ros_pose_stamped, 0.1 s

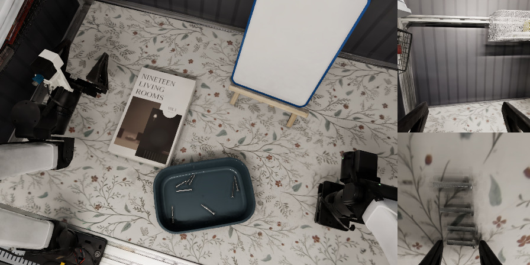R 261 -308 17, 0 -5 -100, -100 -1 0, 43. L 421 338 229, 96 -13 26, -13 -99 -2, 90. Camera 136 -5 750, 31 8 -95, 27 -96 0
right_pose: {position: {x: 0.2613, y: -0.3084, z: 0.0169}, orientation: {x: 0.709, y: -0.705, z: 0.018, w: 0.021}}
right_gripper: {position: 0.0426}
left_pose: {position: {x: 0.4212, y: 0.3385, z: 0.2294}, orientation: {x: 0.606, y: -0.048, z: 0.793, w: 0.044}}
left_gripper: {position: 0.0896}

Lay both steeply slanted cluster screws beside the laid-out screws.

right_pose: {position: {x: 0.2615, y: -0.3085, z: 0.0164}, orientation: {x: 0.709, y: -0.705, z: 0.017, w: 0.022}}
right_gripper: {position: 0.0474}
left_pose: {position: {x: 0.4212, y: 0.3386, z: 0.2296}, orientation: {x: 0.606, y: -0.048, z: 0.793, w: 0.043}}
